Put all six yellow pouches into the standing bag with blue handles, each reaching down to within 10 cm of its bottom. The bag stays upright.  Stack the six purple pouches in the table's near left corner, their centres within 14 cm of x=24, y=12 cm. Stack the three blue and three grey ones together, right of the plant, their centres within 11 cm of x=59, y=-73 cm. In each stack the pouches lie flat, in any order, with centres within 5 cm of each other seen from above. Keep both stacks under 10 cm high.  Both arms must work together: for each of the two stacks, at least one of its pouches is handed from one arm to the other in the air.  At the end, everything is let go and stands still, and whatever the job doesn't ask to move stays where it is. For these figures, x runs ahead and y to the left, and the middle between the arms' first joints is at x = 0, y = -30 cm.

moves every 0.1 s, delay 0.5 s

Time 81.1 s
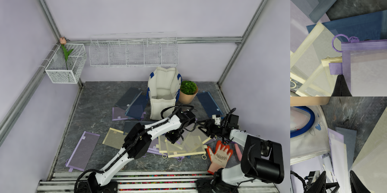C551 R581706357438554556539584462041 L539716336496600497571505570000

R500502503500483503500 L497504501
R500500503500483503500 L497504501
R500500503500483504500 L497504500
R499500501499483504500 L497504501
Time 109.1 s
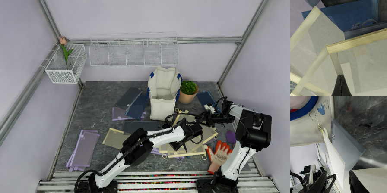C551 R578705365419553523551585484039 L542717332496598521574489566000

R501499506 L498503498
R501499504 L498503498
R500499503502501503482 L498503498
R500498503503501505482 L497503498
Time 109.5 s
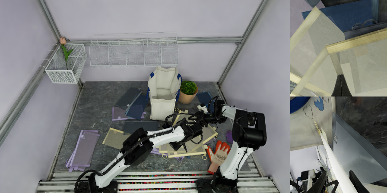C551 R570707366418554520551584483039 L542717332496598521574489566000

R499497502503500510476 L499494498
R498495502504500514485 L501485498
R499496501503500514483 L496467490
R496501498501499514494 L494451483
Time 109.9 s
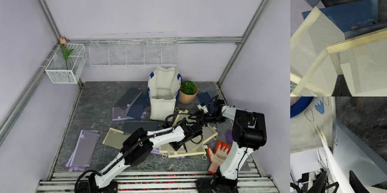C551 R570707367418553522551584483036 L542717332496598521574489566000

R497504497500499509500 L486438475
R497502498499499507500 L485424470
R510490495500499505500 L493436482502502492540
R523479491500499505497 L499458495504502488540
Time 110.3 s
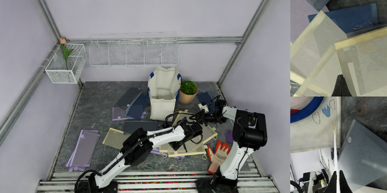C551 R570705368415547526545588487005 L541715332494598521574490566000

R541462497504505497497 L503481506505503486527
R550451503507510491497 L507493510506504485500
R548440503509513483497 L514491516507505481500
R546431506510514477497 L519484519509505478500
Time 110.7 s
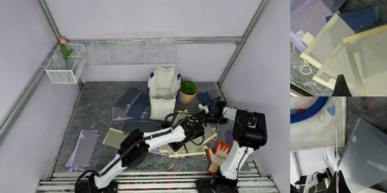C551 R570704368413541525540591488004 L538704326493598520575492566007

R538427507509516474497 L521479519510505476500
R533429506506518473497 L522478518510506475500
R522434503505520474497 L522478517510506475500
R516435502505522473497 L522478517510507475500
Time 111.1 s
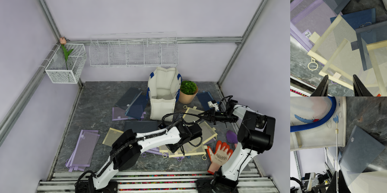C551 R583694368417544535543590489003 L536704325499597523575486564040

R509440501507523473497 L521476517511507476500
R504441502509523473497 L520474516511507475500
R504445502512524473498 L519471515512507475500
R506446504515524472498 L517470514512507475500
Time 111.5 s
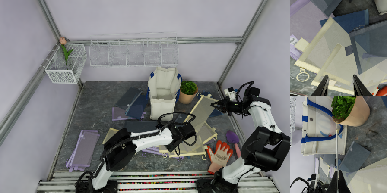C551 R594668370438557554564576494003 L536706329513595529574471561040

R505444505519524473498 L516469513512507475500
R505439506524524474498 L515468513513507475500
R501431508529523476498 L514468512513507474500
R498424510533522478498 L513467511514507474500
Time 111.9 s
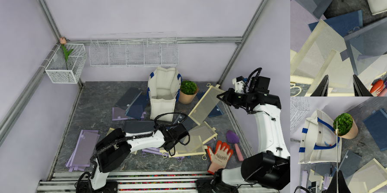C551 R593648368465564569581557488003 L536709331527590534571457556040

R486421516536519482498 L511467510514507474500
R475419521537517486498 L510466509515507474500
R461431529532513491498 L510466509515507475500
R452443536527510495498 L511465509515507475500
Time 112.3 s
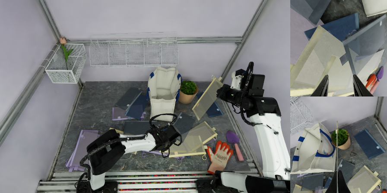C551 R587634366491558581592536484003 L534710333541583539566444550040

R447465542519508498498 L514464509513507477500
R442482544513506500498 L514463508512506480500
R447493539510505501498 L516462508511505483500
R451498535509505502498 L516463507509504486500
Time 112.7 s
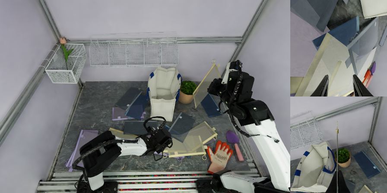C551 R576616368505532595596524487003 L530713333552574542560433544040

R465498527508505503498 L516464507508504488500
R474495522507505503498 L514466506507503490500
R487490514507505504498 L512468506507503491500
R495487509507505504498 L512469506507503491500
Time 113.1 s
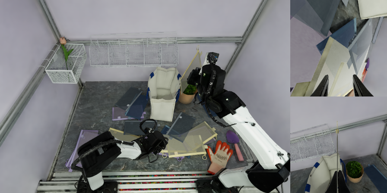C551 R555611380506519598597521490003 L529714333561565545553424538040

R498487506506504504498 L511472505506503492500
R498488506505504503498 L508481504504502494500
R498489505505503503498 L505491502502501497500
R497491506505503503498 L503496502
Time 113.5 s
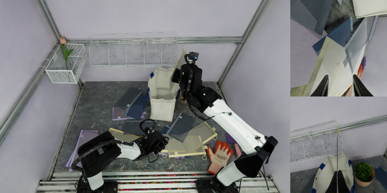C551 R542615387507518598598519490003 L530712334564562546550421536040

R497495505503502502498 L502498501
R497498504 L502499501
R499498502
hold
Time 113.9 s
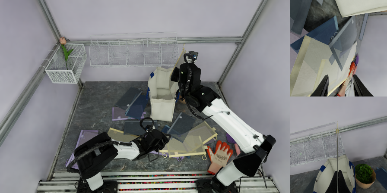C551 R542613388508516598597520488003 L532705335569555547545416531040

hold
hold
hold
hold
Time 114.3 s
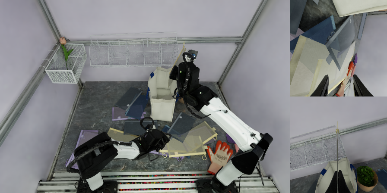C551 R541612389510513599597522487003 L533704335570554548545416530040

hold
hold
hold
hold
